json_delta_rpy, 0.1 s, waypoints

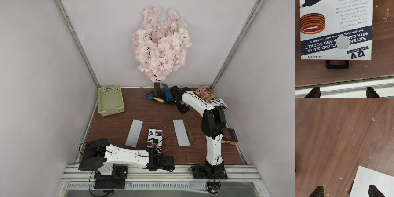R 407 -197 113, 19 -34 -92, -93 -37 -5, 59. L 70 33 79, 37 -7 -93, -12 -99 2, 59. Camera -120 59 887, 64 2 -77, 0 -100 -2

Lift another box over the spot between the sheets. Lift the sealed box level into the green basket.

{"right": {"position": {"x": 14.2, "y": -45.5, "z": 10.6}, "rotation": {"roll": -2.4, "pitch": 0.0, "yaw": -0.9}, "grip": 0.65}, "left": {"position": {"x": 3.0, "y": 7.1, "z": -0.7}, "rotation": {"roll": 2.2, "pitch": -1.5, "yaw": -0.1}, "grip": 0.65}}
